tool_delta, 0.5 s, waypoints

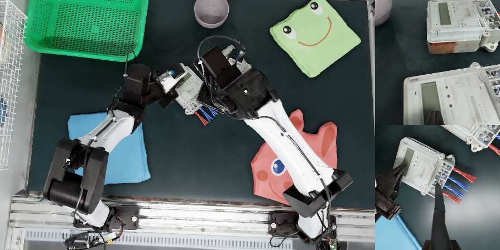R 63 734 171, -17 97 17, 91 22 -35, 18. L -27 877 255, 69 56 45, 54 2 -84, 0. Camera 940, 0 99 13, 100 0 0

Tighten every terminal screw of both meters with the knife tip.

R494500504499498610482 L490503501499496498500
